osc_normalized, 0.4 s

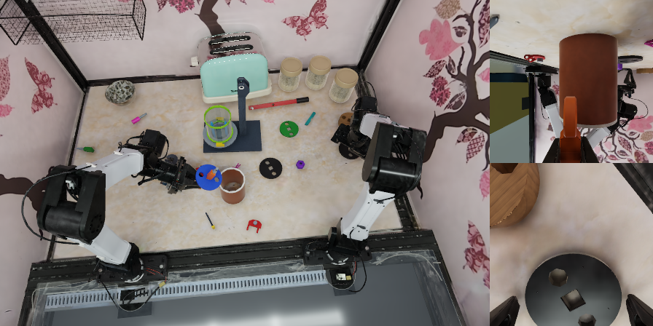R 351 -441 20, 20 -18 -96, -67 -74 0, 95. L 219 82 112, -22 -88 -42, 97 -24 0, 14. Camera -133 -28 915, 45 -3 -89, -8 -100 -1

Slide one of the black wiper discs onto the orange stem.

[0.003, -0.004, -0.030, 0.000, 0.000, 0.000, -1.00, 0.000, 0.000, 0.000, 0.000, 0.000, 0.000, 1.00]
